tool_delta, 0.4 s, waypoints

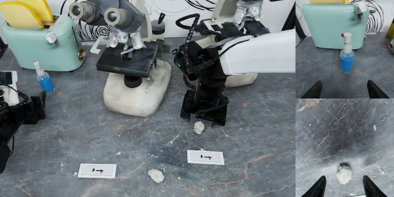R 137 519 376, 4 99 13, 96 0 -28, 64. L -341 477 440, 4 23 97, 100 -1 -4, 72. Camera 553, -1 75 66, 100 2 0

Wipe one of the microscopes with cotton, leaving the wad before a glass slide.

R500499520498499501500 L500500500500500500500
